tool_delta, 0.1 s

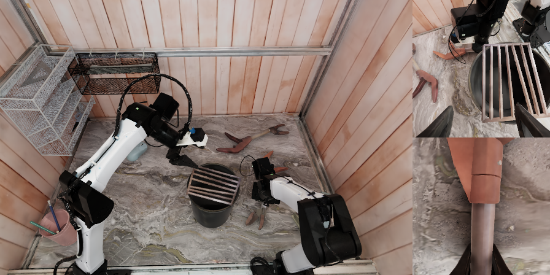R 227 866 404, 16 95 28, 96 -9 -26, 22. L -36 614 430, 74 66 -15, -28 9 -96, 72. Camera 884, -1 77 64, 100 1 0

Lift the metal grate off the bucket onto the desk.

R504501506498503501478 L501522512488502494499
